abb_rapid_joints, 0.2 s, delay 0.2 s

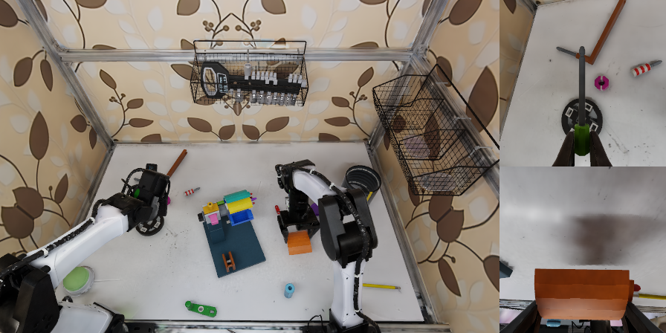R joints 17 117 86 -81 -4 8, 273 -208 65, -38 -5 -92, 14 -99 -1, 71. L joints -22 81 57 -34 -31 -15, 350 253 157, 60 31 -74, 14 -95 -28, 12. Camera -112 -78 901, 63 3 -78, 2 -100 -2
T_ROB_R: MoveAbsJ [16.8,117.2,86.2,-81.1,-3.5,8.1], vmax, fine, tool0;
T_ROB_R: g_MoveTo 71.4;
T_ROB_L: MoveAbsJ [-22.0,81.5,56.8,-33.9,-30.9,-15.4], vmax, fine, tool0;
T_ROB_L: g_MoveTo 12.1;

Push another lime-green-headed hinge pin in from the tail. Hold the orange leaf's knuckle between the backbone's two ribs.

T_ROB_R: MoveAbsJ [17.9,114.0,84.5,-78.6,-3.8,9.2], vmax, fine, tool0;
T_ROB_R: g_MoveTo 30.2;
T_ROB_L: MoveAbsJ [-35.3,68.4,48.4,-26.5,-38.6,-4.2], vmax, fine, tool0;
T_ROB_L: g_MoveTo 0.0;
